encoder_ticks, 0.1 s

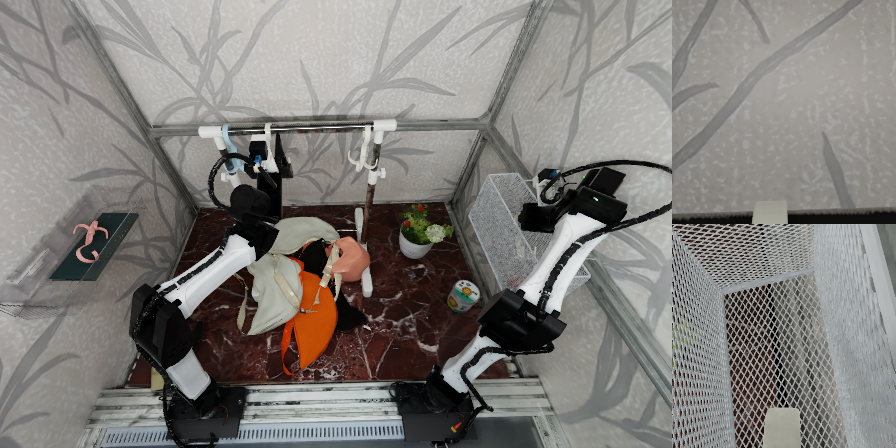R joints -44 106 130 -79 -23 -29, 351 -550 348, 65 -8 -76, -13 -99 -2, 12. L joints -33 101 90 46 -28 19, 462 99 531, 86 0 52, 1 -100 -1, 32. Camera -116 -52 897, 65 0 -76, -2 -100 -1
1552,3255,3523,1144,1787,1723,12,1675,3194,3071,2574,1726,2264,32

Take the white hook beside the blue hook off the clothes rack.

1557,3255,3515,1145,1792,1725,0,1675,3194,3071,2574,1726,2264,31
